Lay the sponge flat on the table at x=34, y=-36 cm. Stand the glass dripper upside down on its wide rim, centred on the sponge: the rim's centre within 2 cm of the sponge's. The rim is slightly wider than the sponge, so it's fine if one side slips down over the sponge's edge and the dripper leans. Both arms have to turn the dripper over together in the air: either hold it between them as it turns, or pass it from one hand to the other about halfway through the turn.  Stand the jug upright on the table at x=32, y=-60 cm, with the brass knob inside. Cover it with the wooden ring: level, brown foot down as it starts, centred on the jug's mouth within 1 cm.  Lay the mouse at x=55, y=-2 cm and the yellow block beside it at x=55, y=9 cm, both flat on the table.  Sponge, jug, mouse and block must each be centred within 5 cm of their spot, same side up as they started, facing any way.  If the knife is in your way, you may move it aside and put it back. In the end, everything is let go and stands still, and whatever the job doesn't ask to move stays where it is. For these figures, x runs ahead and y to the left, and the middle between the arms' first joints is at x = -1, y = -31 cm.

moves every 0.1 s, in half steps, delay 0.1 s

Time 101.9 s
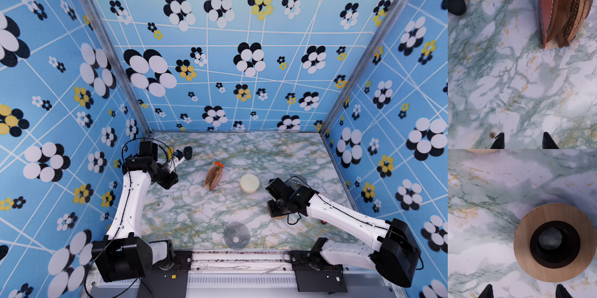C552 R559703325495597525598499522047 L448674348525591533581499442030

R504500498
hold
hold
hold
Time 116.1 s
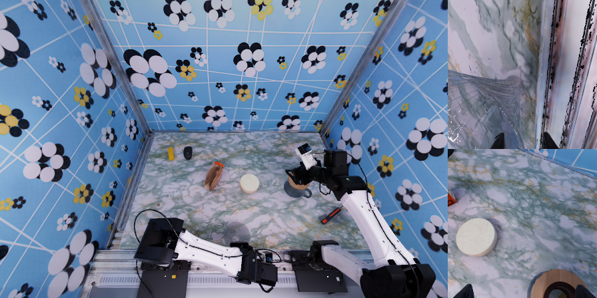C552 R576667358463565566587501549078 L515705285500590543501543410030

L495512509
L493512508
L493512508
L494510507
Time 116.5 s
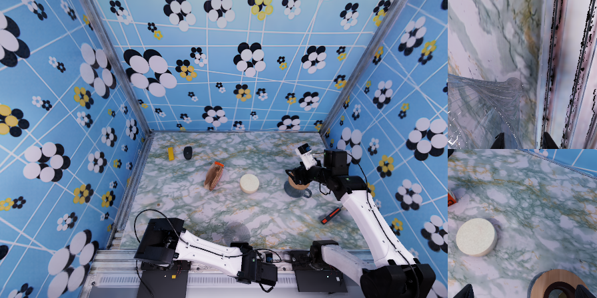C552 R576667358463565566587501549078 L514706286500590543500543410030

L500504504
hold
hold
hold
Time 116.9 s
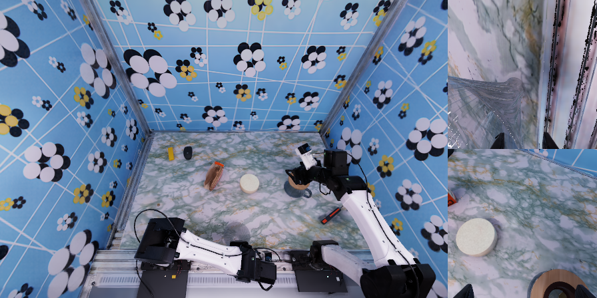C552 R576667358463565566587501548078 L514707286500590543500543410030

hold
L497500499498500501470
L497500499498500501470
L497500499500500500489
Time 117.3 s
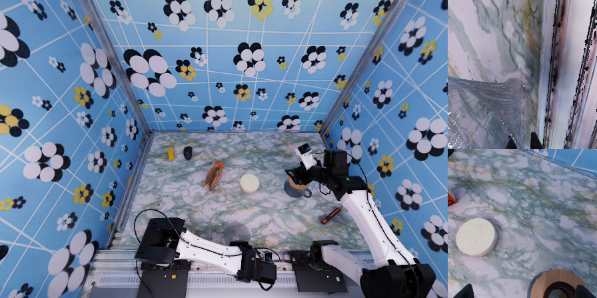C552 R576667358463565566587501548078 L514706287500590544500544410004

hold
hold
hold
hold
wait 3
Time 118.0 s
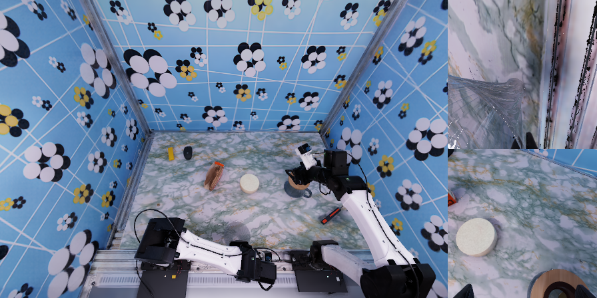C552 R576667358463565566587501548078 L514707287500590544499544410004

hold
R475498498491500519500 L498470501
R453496497481502540500 L499440503497500497496
R430492497471502557500 L498420519496498482496
R419488495466500566500 L502402539495496465496
R411484492466500570500 L502404563494494448496
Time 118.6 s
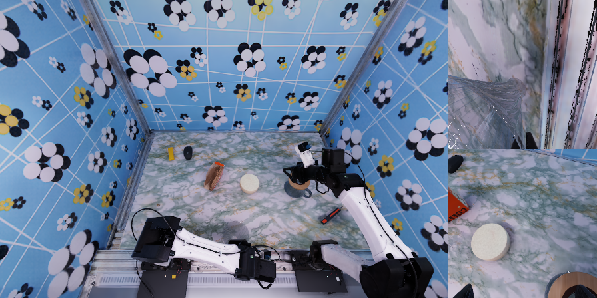C552 R571668358453564560587523544078 L513700289503591542503541409004

R409480493468500574500 L499418575495496441496
R408476496469500576500 L504434575496498438496
R408480496469500576500 L520436572496500434496
R409488493464500576500 L532430569497502431496
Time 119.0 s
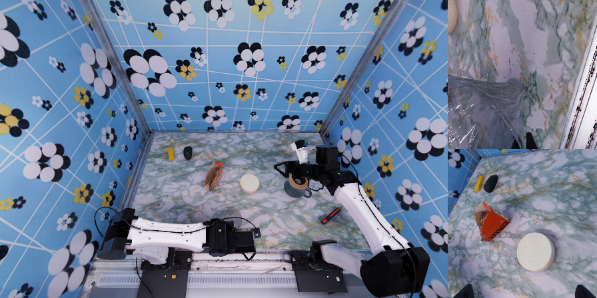C552 R559665358434554553574557535078 L507691301523589539521534409004

R409486493464500576500 L539424570497504427496
R412478494466500575500 L543418570500504423496
R412474496468500574500 L545412570502506422496
R415470497469500576500 L548404571503508420496
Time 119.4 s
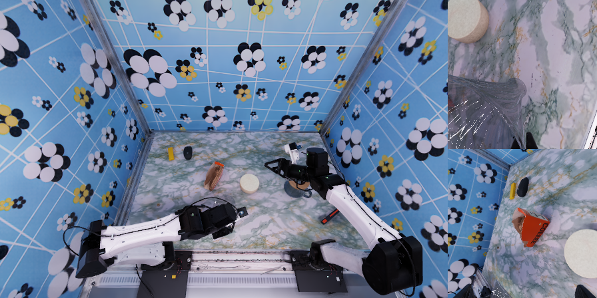C552 R546666357420538546551584519078 L504687313544582537536522409004

R418468498471500575500 L549396572506508416496
R428464500475500571500 L548388575509508414496
R438458500481500564500 L549380572513510413496
R455456498490502551500 L547370573516510411496
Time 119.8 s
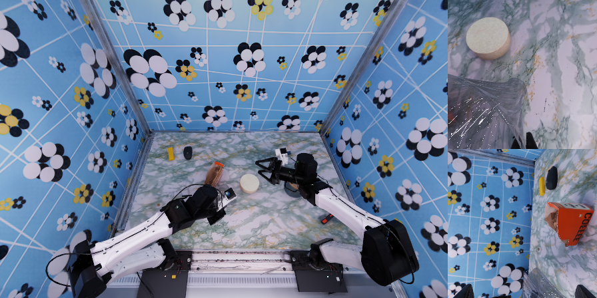C552 R534666357412520542522598500078 L503683325562569537548503413004

R468458497496502539500 L545362574518510410496
R481466498500504529500 L541356576520510409496
R488476497502504519500 L537354576523508410496
R494488496503502512500 L534360566524510418496
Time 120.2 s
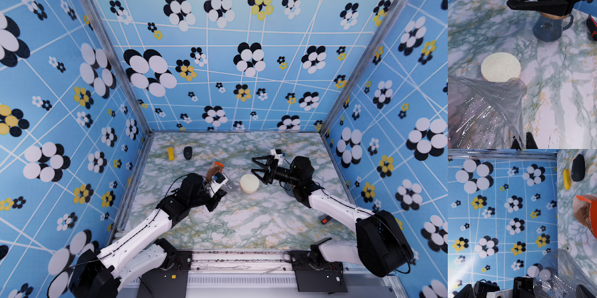C552 R530661357410508542507600496078 L503676337579547540553483417004

R496496495503502507500 L530360557528510426496
R496502495 L525364541531510438496
R498504495 L520372530531510448496
R498506495 L517386518532510459496
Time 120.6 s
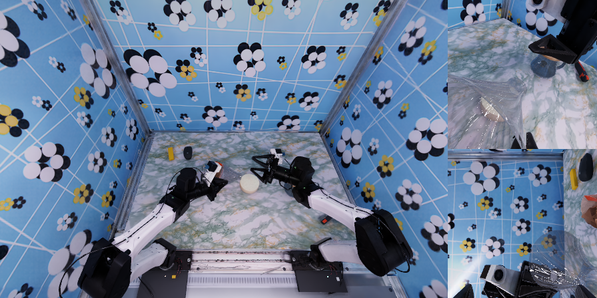C552 R529660357409505542504600497078 L505670345586528542550469419004

R498506496 L515398513532510468496
L512412508530508475496
L511420504530508480496
L510424502530506484496
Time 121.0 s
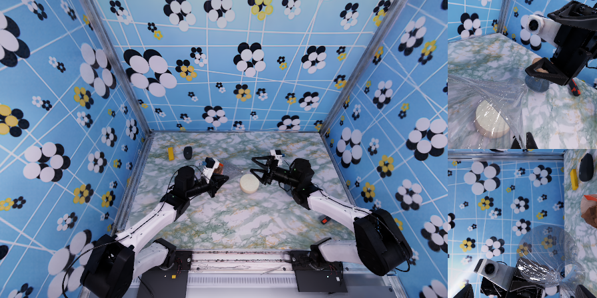C552 R529661357410504543503600498078 L505666346588521542547466418004

L508428503530506484496
L508428503531506486496
L508432503529506487496
L506440504525504488496
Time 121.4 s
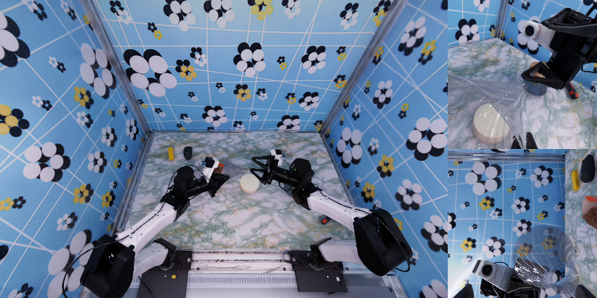C552 R529661357410504543503600498078 L506664346590517541544468416004

L504448505520502491496
L502458505516500493496
L501466506513500494496
L500478504509500496496
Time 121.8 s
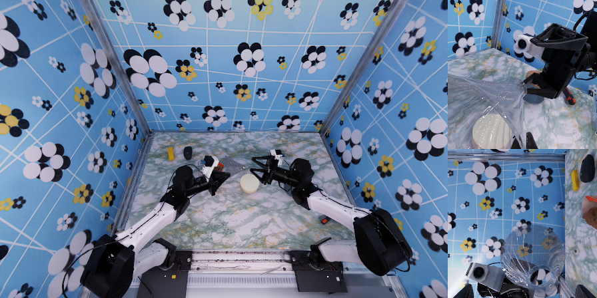C552 R529661357410504543503600498078 L507659346591511541542472414004

L499488503
hold
hold
hold
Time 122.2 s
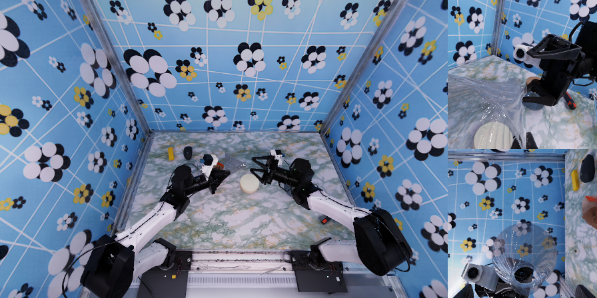C552 R529661357410504543503600498078 L507657346591509541542474413004

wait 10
R488500497
R478502495499502498500
R471500494
R473498499501506497500
R477496506502508499500
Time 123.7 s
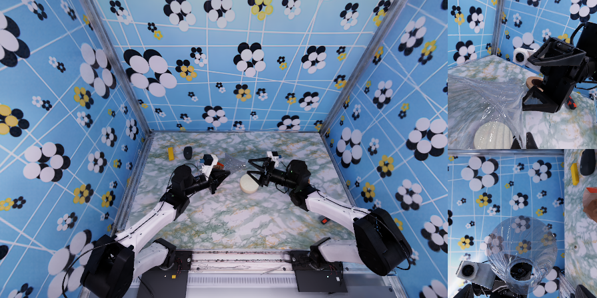C552 R524662354409506541505600497078 L507657346591509541542474413004

R479492512502508499500
R481488515504506500500
R481482515505506502500
R482474515508506503500
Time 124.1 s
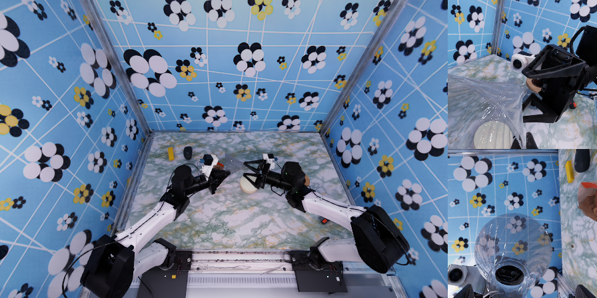C552 R521665354410509542507600494078 L507657346591509541542474413004

R484470514509504505500
R491468513509504505500
R495468513509504505500
R499466512509504505500
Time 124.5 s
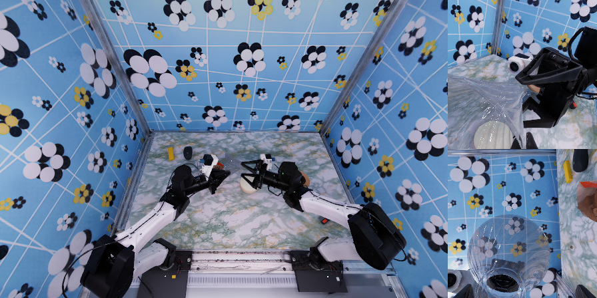C552 R519666354410509542507600493078 L507657346591509541542474413004

R499466512509504505500
R499466512509502505500
R498466510509502505500
R499472507509502505500
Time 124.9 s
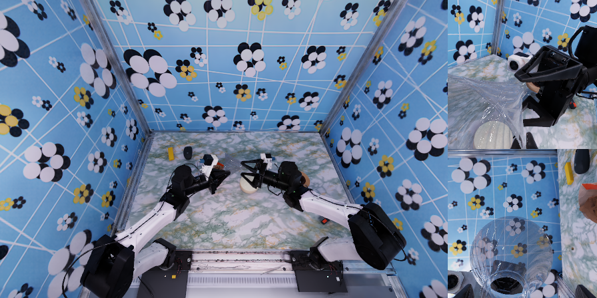C552 R519663355410508543506600495078 L507657346591509541542474413004

R500484504505502502500
R501490502
R501490502
R500492500
